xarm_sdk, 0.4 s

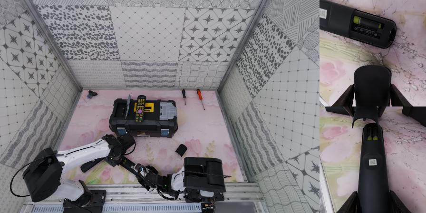R 112 30 15, 45 68 -58, 83 -55 0, 46. L 188 170 56, 14 22 -96, 83 -55 0, 50. Camera -86 -51 896, 60 -4 -80, -3 -100 2
right.set_servo_cartesian([112.0, 30.1, 14.5, 179.5, -54.7, 56.9])
right.set_gripper_position(425)
left.set_servo_cartesian([188.0, 169.7, 56.3, -180.0, -15.2, 56.4])
left.set_gripper_position(457)

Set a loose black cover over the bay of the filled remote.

right.set_servo_cartesian([112.2, 30.0, 14.6, 179.5, -54.7, 56.9])
right.set_gripper_position(272)
left.set_servo_cartesian([202.7, 163.1, 38.9, -180.4, -14.3, 57.6])
left.set_gripper_position(281)
